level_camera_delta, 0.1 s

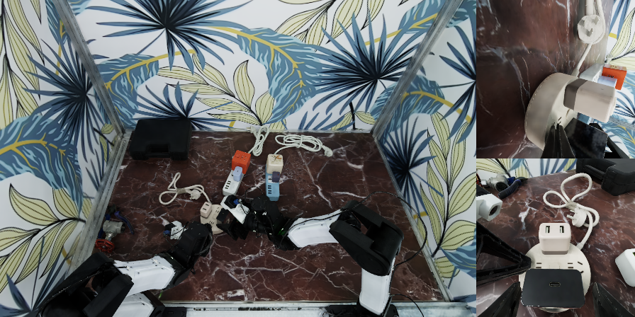R -24 825 402, -81 45 38, 43 1 90, 70. L -84 848 378, 23 57 79, 16 -82 54, 0. Camera 890, 2 78 62, 100 -2 0

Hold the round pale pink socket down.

R497502500499500502499 L504507500500503500500
